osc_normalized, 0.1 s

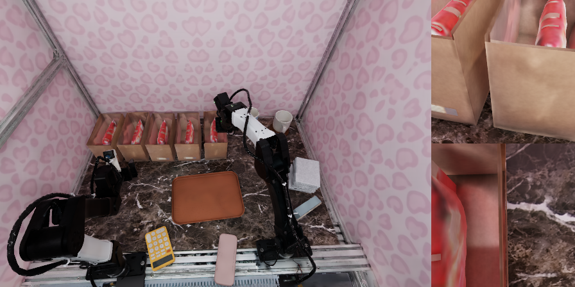R 530 -146 123, 45 -2 -89, -4 -100 0, 3. L 380 330 112, 93 10 -36, 11 -99 1, 94. Camera -137 -26 881, 61 -7 -79, -10 -100 1

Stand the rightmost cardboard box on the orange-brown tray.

[-0.002, 0.000, 0.005, 0.040, 0.001, -0.001, 0.95, 0.000, 0.000, 0.000, 0.000, 0.000, 0.000, -1.00]
